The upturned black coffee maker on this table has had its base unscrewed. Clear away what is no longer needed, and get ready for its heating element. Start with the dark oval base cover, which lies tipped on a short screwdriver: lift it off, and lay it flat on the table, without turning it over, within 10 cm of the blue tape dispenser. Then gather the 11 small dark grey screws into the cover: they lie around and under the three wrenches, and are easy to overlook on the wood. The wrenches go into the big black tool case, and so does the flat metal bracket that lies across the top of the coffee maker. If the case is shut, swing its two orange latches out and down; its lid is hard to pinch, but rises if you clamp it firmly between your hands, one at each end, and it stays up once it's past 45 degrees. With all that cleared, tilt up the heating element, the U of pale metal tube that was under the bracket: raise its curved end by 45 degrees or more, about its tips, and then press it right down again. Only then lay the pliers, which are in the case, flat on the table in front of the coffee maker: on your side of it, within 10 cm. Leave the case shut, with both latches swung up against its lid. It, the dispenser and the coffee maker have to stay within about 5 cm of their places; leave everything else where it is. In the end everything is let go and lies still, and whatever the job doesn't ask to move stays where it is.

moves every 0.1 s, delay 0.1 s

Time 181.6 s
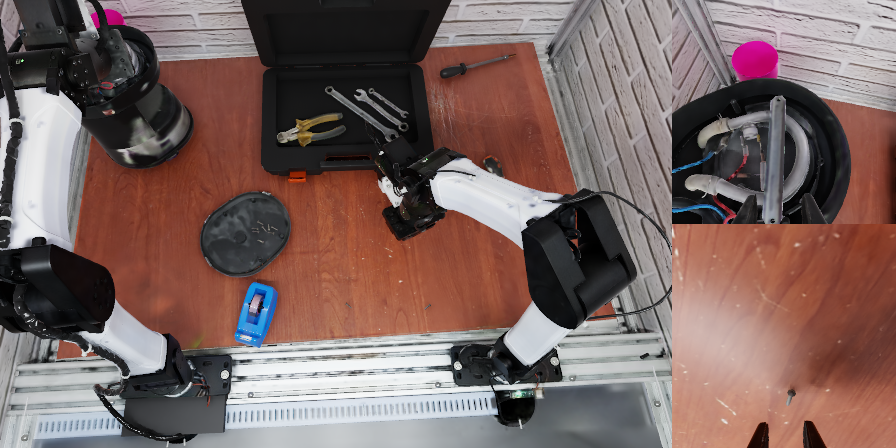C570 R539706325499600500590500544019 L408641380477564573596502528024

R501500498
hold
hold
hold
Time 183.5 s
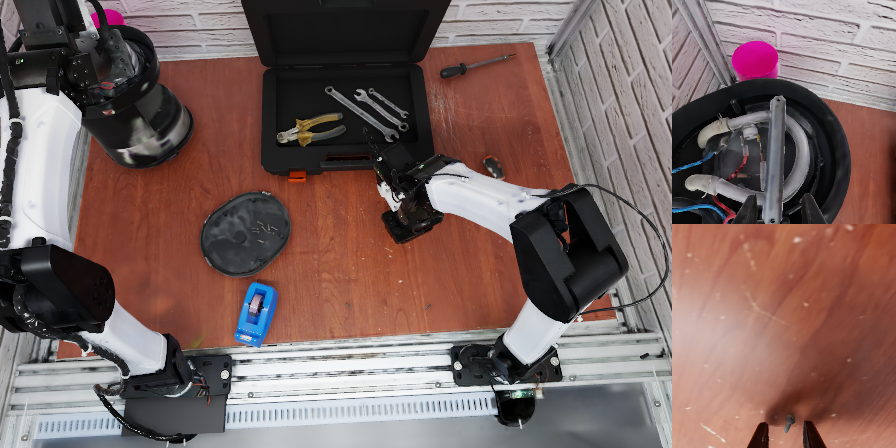C570 R539711325500600500590500544019 L408641380477564573596502528024

R501508501
R501508501
R501507501
R501504501
hold
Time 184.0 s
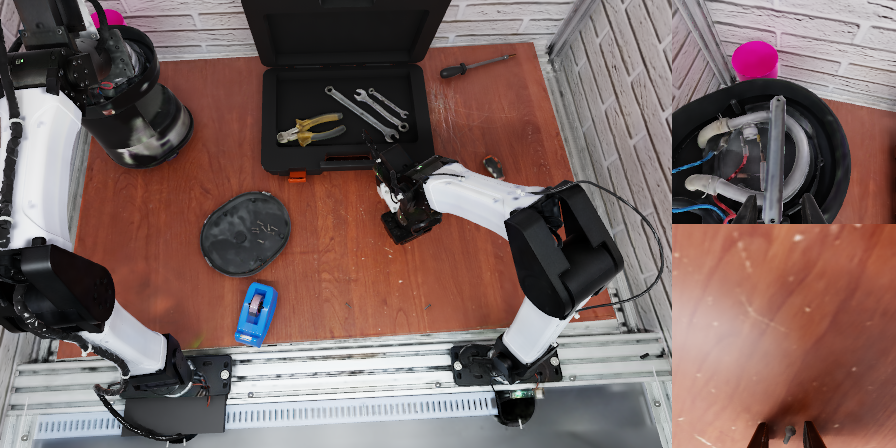C570 R539713325501600500590500544019 L408641380477564573596502528024

hold
hold
R500501501500500500481
R500501501500500500481
R500501501500500500494
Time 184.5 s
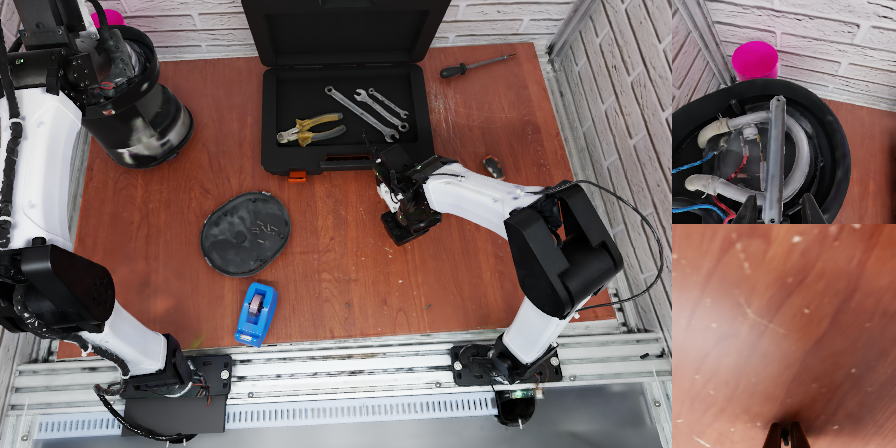C570 R539713325501600500590499544005 L408641380477564573596502528024

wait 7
R501487497498500500496
R503474494497500499497
R483460499499497501497
R461447506503494504497
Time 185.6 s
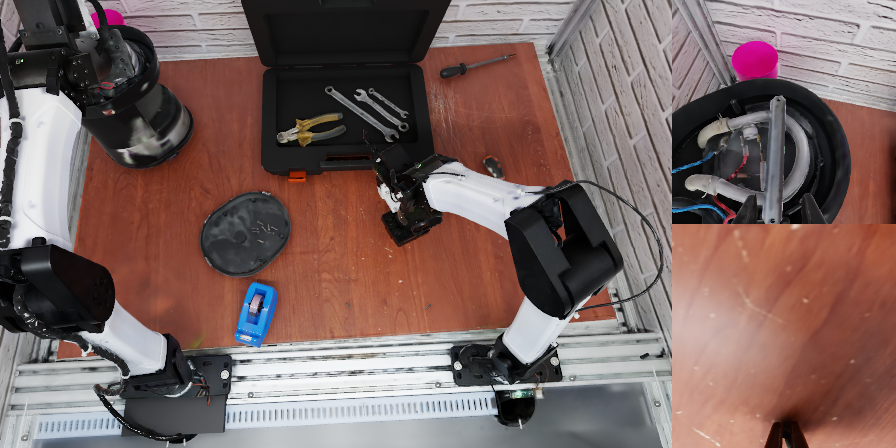C570 R539711325502600498590499545004 L408641380477564573596502528024

R434454513508489509497
R420470512509486510497
R417488508508485509497
R417496509508484509497
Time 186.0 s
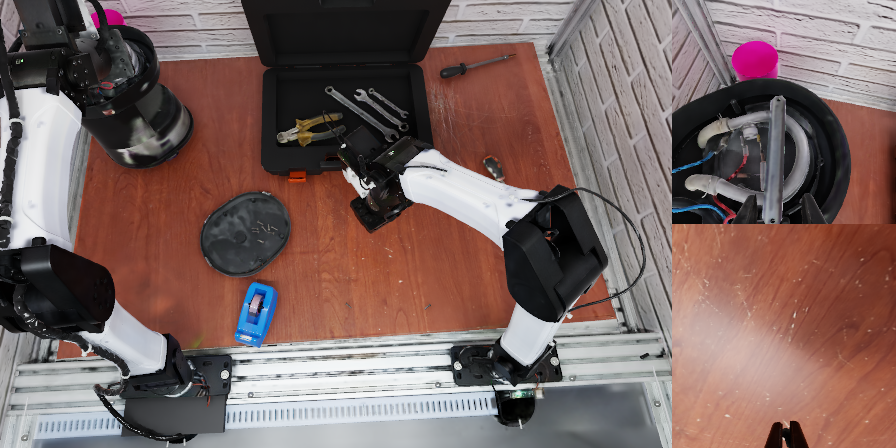C570 R519700329494600507583501556004 L408641380477564573596502528024

R415493512510484510497
R413487515512483512497
R411485516513483511497
R411486515512483510497
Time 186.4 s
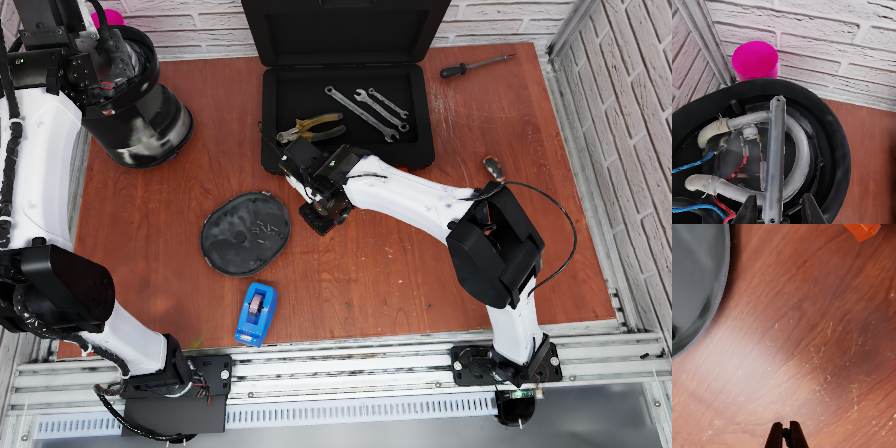C570 R493701331485598512572502570004 L408641380477564573596502528024

R418499514511486509497
R428511513509489507497
R458521506506493503497
R479523503503496501497
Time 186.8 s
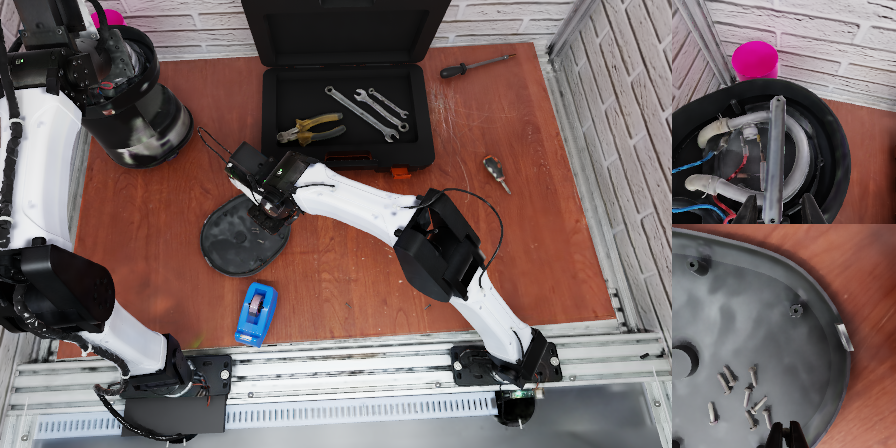C570 R468705334475595518561501579004 L408641380477564573596502528024

R493509501502498501497
R494498503503498503497
R494494503503499503497
R496494502502499502497
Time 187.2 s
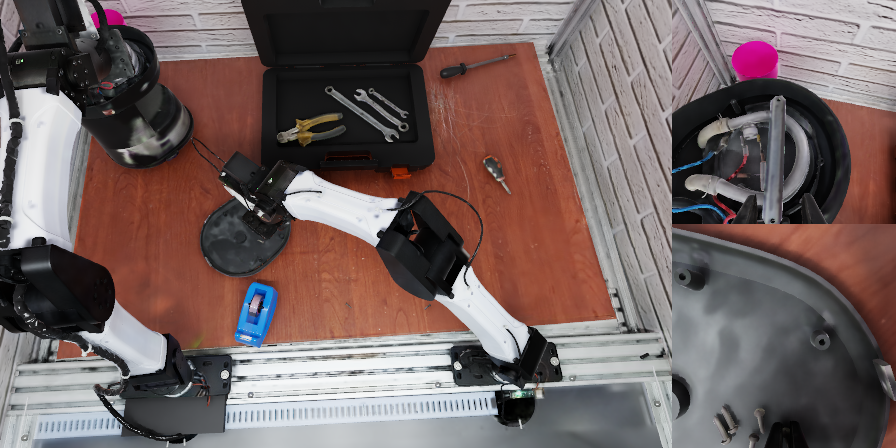C570 R466711334476595518560500580004 L408641380477564573596502528024

R496492501502499502497
R496492501
R496493501
R497493500
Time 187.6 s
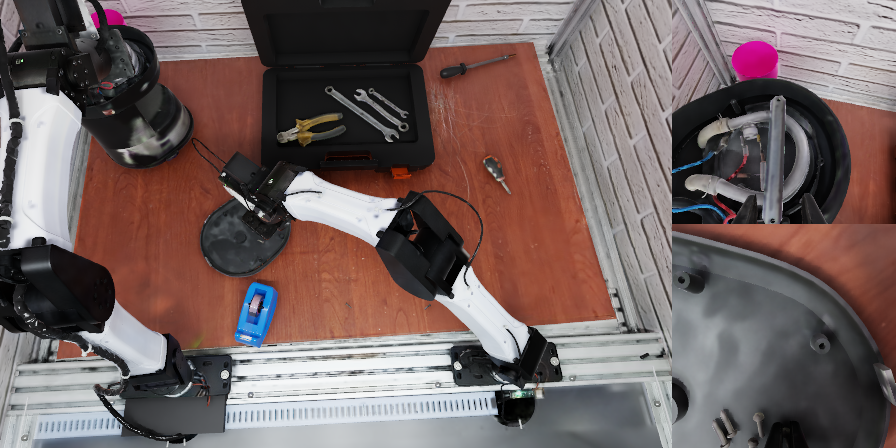C570 R465711334475595519559500580004 L408641380477564573596502528024

R498493500
R498494499
R499494499
R499494499
R499494499
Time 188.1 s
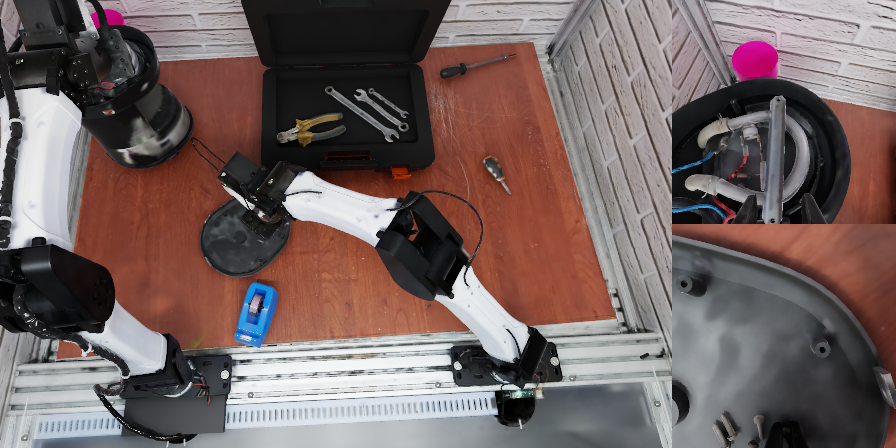C570 R465711334475595519559500581004 L408641380477564573596502528024

R499493500
R499494500
R499494500
R499496500
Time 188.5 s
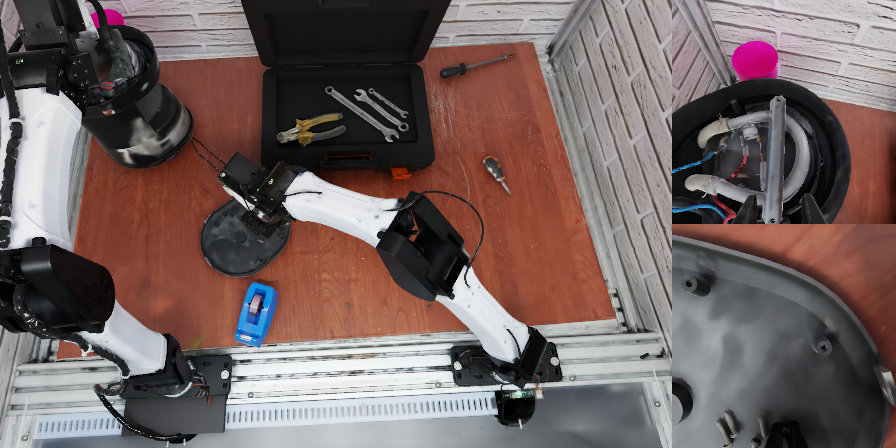C570 R465711334474595519559500581004 L408641380477564573596502528024

hold
hold
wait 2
R500501500500500500516
R500501500500500500516
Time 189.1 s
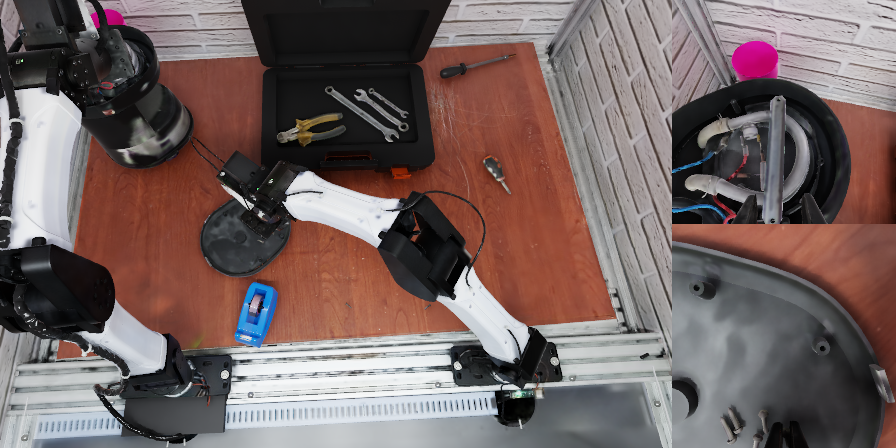C570 R465710334474594520559500581005 L408641380477564573596502528024

R500501500500500500512
hold
hold
hold
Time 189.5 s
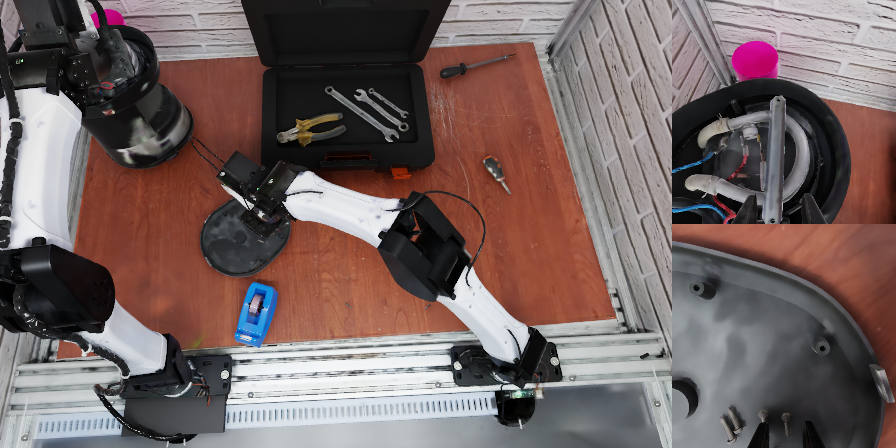C570 R465710334474595519559500581018 L408641380477564573596502528024

R502489498499500499500
R504478497
R518469482497500497500
R528461468497501497500
R543469451494501494500
R551484440492502491500
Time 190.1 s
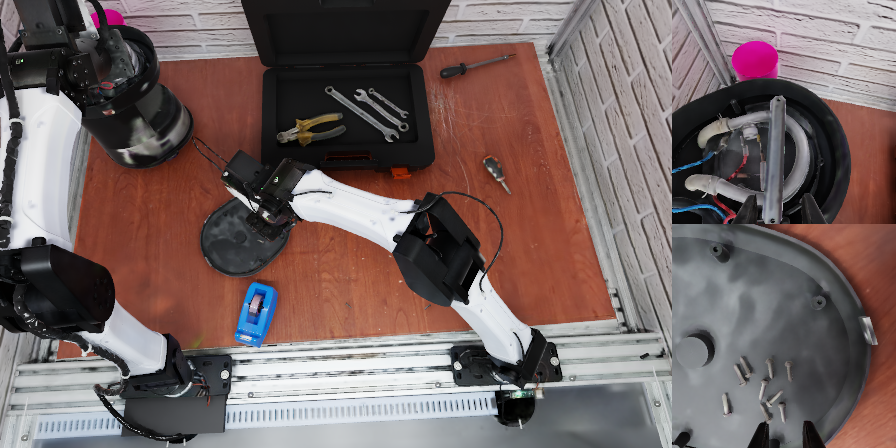C570 R471702328477596517558500581018 L408641380477564573596502528024

R556500437490504488500
R560509436488505485500
R559508438488506486500
R558504440489506487500
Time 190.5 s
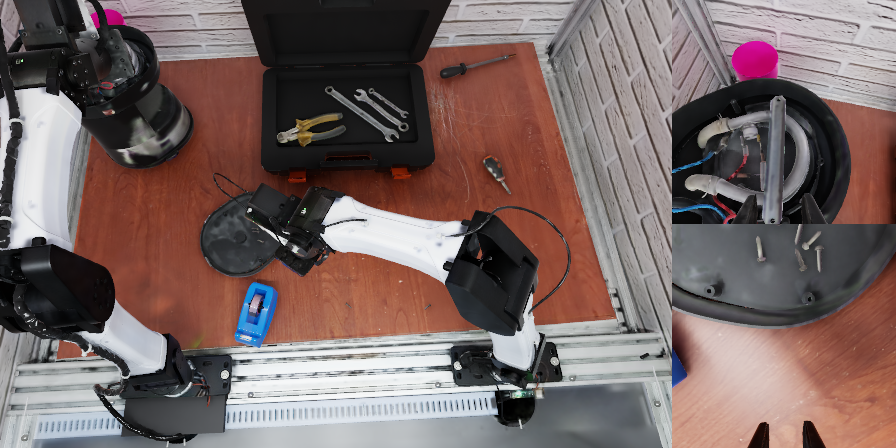C570 R488699308487599509558500582018 L408641380477564573596502528024

R553505443491506490500
R548509446493505492500
R535519461494505493500
R522526476495505495500
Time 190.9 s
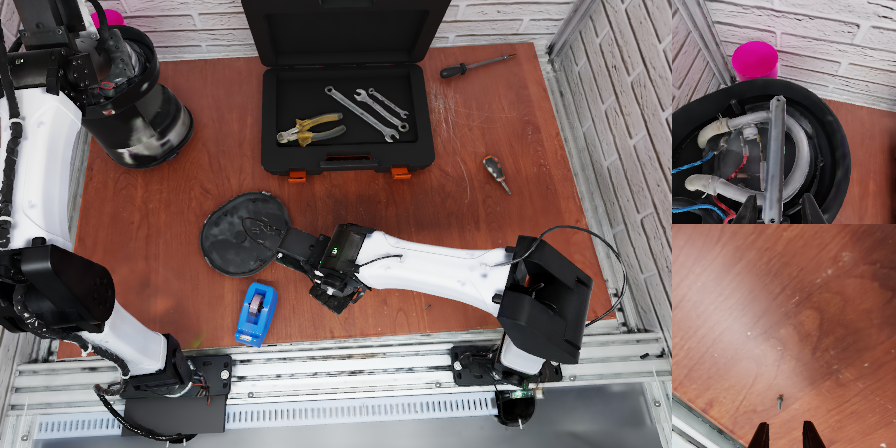C570 R505700291498600503559499581018 L408641380477564573596502528024

R508521492497505497500
R503514497498504499500
R500508498498503499500
R502508497498502498500
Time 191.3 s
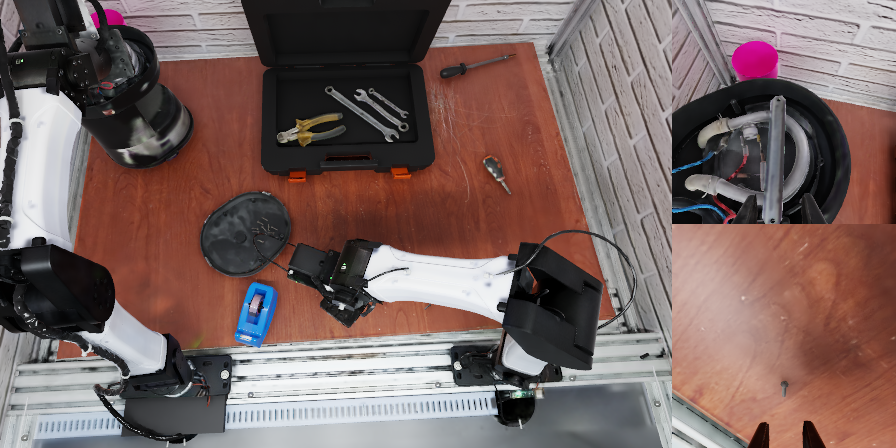C570 R509704288499600502561499580018 L408641380477564573596502528024

R504507497497502497500
R505507496497502497500
R505507496497502497500
R505507497498502497500
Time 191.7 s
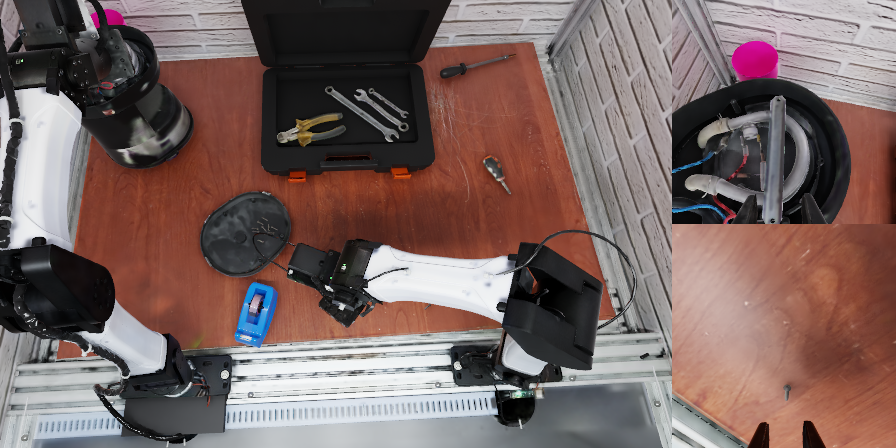C570 R508704288498600502561499579018 L408641380477564573596502528024

R504506498498501497500
R503503499
R502501500
hold
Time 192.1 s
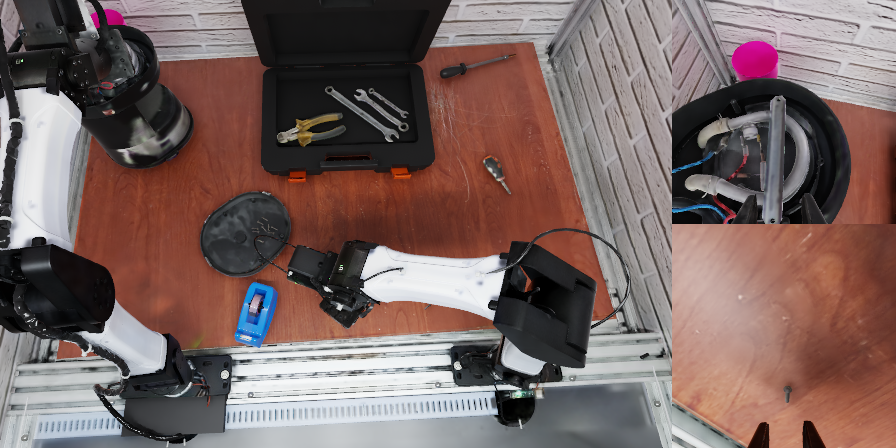C570 R509706287501600500562499578018 L408641380477564573596502528024

hold
hold
hold
hold
